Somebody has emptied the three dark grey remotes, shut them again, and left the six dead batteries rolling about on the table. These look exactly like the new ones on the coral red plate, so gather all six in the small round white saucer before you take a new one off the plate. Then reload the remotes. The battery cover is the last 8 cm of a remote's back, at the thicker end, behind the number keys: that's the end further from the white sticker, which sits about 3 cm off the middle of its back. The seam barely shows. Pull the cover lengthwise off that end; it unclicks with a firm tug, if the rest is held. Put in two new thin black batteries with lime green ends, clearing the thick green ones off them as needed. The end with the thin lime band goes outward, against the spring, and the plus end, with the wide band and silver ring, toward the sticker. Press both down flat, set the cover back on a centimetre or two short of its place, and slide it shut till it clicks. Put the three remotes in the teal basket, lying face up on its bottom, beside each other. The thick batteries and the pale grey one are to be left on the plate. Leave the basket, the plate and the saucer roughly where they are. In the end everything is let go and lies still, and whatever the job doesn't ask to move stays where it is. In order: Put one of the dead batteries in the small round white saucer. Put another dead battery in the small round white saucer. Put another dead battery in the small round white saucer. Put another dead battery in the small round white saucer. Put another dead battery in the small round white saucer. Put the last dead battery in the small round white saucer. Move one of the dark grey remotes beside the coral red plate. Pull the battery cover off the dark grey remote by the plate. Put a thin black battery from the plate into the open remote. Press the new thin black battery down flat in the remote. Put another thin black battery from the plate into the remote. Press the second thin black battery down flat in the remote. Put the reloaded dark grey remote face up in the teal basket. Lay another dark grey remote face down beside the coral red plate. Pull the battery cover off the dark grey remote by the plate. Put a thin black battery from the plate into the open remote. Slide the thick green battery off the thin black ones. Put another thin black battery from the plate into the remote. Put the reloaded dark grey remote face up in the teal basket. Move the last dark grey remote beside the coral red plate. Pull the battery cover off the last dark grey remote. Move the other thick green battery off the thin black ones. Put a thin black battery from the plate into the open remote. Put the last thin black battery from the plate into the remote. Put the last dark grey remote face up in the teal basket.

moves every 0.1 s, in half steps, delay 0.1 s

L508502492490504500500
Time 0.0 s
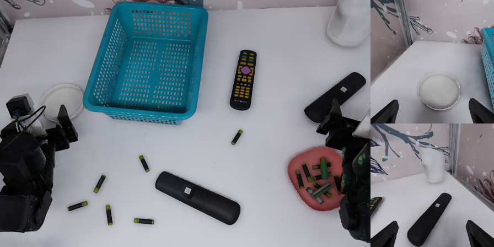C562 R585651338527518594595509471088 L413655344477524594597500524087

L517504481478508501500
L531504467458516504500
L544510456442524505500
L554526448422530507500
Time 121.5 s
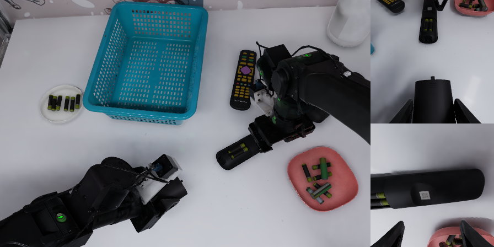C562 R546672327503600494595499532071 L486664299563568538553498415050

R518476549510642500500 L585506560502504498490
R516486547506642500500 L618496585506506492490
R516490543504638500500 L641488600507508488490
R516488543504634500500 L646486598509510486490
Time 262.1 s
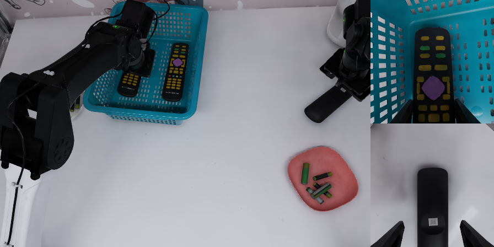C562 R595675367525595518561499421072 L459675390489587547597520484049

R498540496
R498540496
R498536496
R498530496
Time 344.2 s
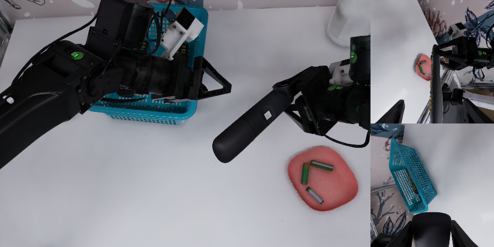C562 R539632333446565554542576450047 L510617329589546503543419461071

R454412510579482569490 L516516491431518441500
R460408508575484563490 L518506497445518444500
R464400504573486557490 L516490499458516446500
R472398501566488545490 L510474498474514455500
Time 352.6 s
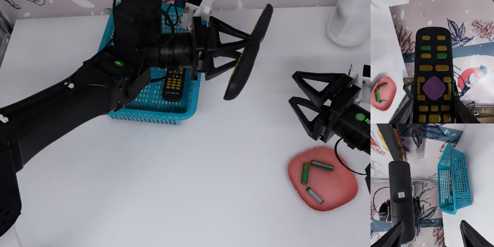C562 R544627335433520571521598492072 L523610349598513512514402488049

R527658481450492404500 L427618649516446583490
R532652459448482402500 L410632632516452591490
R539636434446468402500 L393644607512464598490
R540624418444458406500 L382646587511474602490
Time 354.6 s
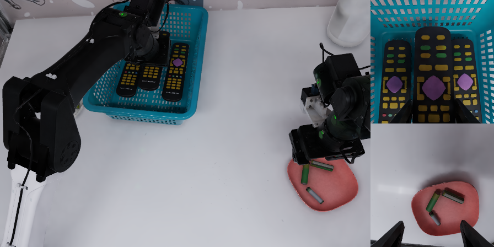C562 R561661313500600502599500514072 L474666389508589545599498486049

R501504482492500498500 L498504498
R502502490
R502502496
hold
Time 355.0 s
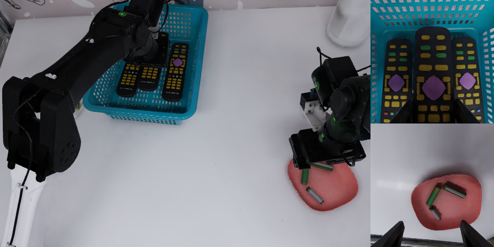C562 R561661311501600498599500514072 L474666389508589545599499486049

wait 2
L500510498498498502490
L498518498494498502490
L498526498
L500528498
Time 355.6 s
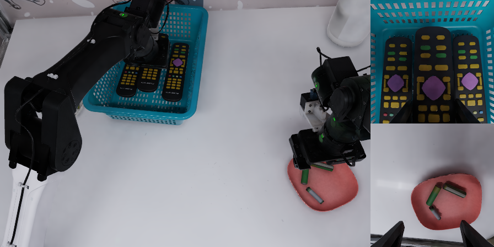C562 R561661310501600498599500514072 L473668389507590544599500486049

L500524496
L498524496
L500528498
L500526500
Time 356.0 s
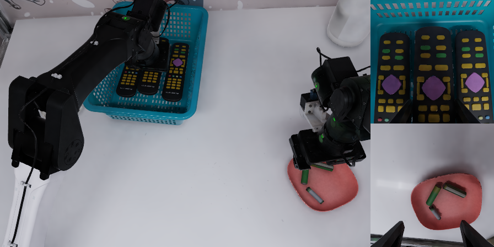C562 R561661310501600497599500514072 L473671388506590542599500486049

L502522502
L500524500
L500520498
L500514500
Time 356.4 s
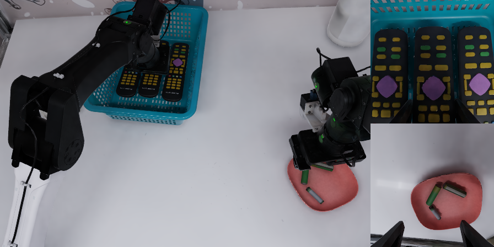C562 R561662310501600497599500514072 L473674388506590542599500486049

L500508502
L502506500
L500508500
L500508500
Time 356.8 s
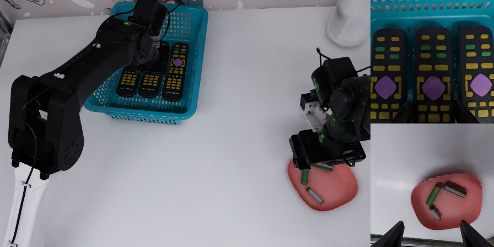C562 R561662310501600497599500514072 L473674388506590543599500486049

L500508498
L500506498
hold
hold
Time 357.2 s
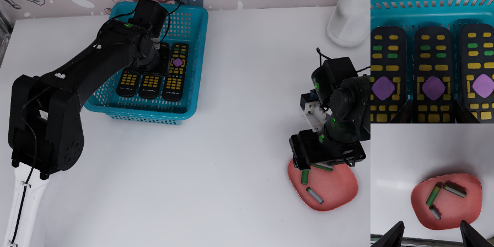C562 R561662310501600497599500514072 L473675388506590543599500486049

hold
L500498500500500500514
L500500500500500500507
L500498500500500500506
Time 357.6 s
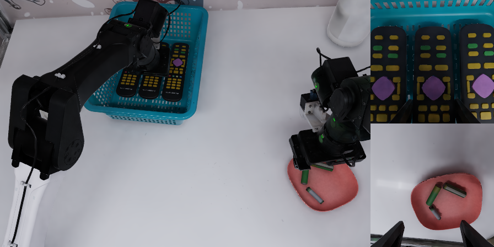C562 R561662310501600497599500514072 L473675388506590543599500486054

hold
hold
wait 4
L500484498
L500468498
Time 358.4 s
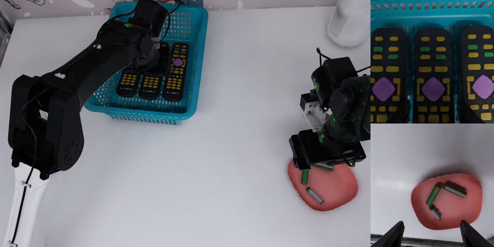C562 R561662310501600497599500514072 L473675388506590543599500486057

L495442486
L491422474
L473406431
L461380398
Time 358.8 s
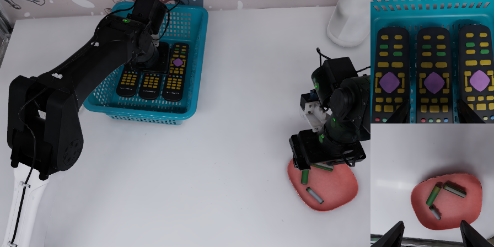C562 R561662310501600497599500514072 L472672386505591541599500486057

L455366378506500498500
L459362386512500495500
L464388402510500496500
L468418413506500498500
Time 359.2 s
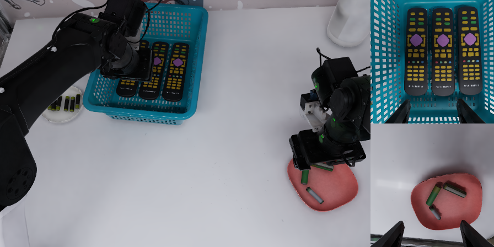C562 R561662310501600497599500514072 L464653368505591542599500487057

L479448433
L486466445
L492478464
L497484476
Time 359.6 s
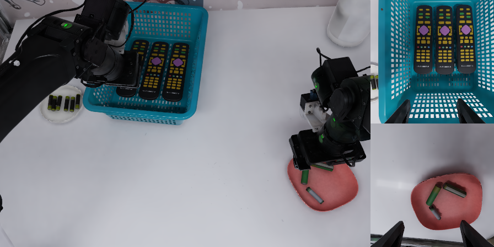C562 R561662310501600497599500514072 L460645359506590543599499488057

L499486486
L501488488
L501486488
L502486490
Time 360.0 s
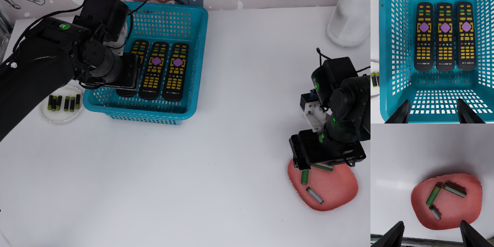C562 R561662310501600497599500514072 L460645357506590542599500487057

L502488494
L500494498
hold
L500504500
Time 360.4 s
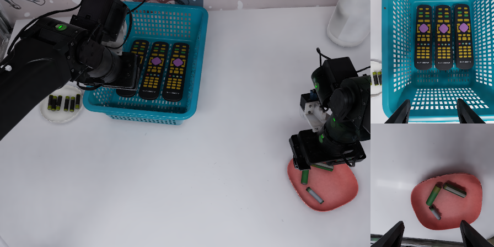C562 R561662310501600497599500514072 L460643356506590544599500487057

hold
hold
hold
hold
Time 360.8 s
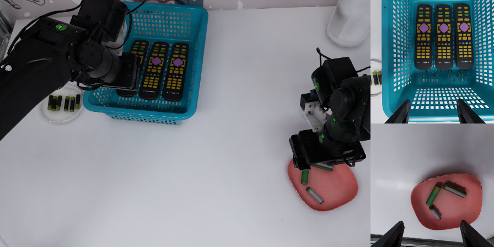C562 R561662310501600497599500514072 L460643356506590543599500487057

hold
hold
hold
hold
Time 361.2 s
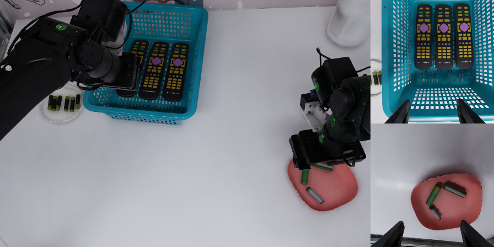C562 R561662310501600497599500514072 L460643356506590543599500487057

hold
hold
hold
hold
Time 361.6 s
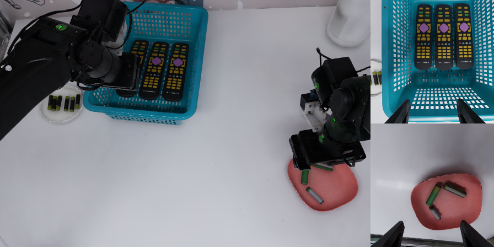C562 R561662310501600497599500514072 L460643356506590543599500487057

done
